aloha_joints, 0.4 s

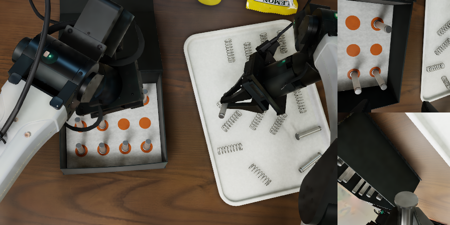R joints -7 127 105 -88 -40 14, 372 -189 117, -17 66 -73, -53 -68 -50, 10. L joints -30 109 104 -66 17 -42, 354 -6 194, 12 -40 -91, 15 -90 41, 37. Camera 158 1 872, 24 -10 -96, 0 -99 11
[-0.526, 1.910, 1.809, -1.156, 0.301, -0.733, 0.42, -0.122, 2.217, 1.835, -1.527, -0.701, 0.249, 0.11]

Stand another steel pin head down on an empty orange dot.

[-0.610, 1.895, 1.796, -1.108, 0.373, -0.868, 0.43, -0.032, 2.143, 1.631, -1.477, -1.034, 1.036, 0.00]
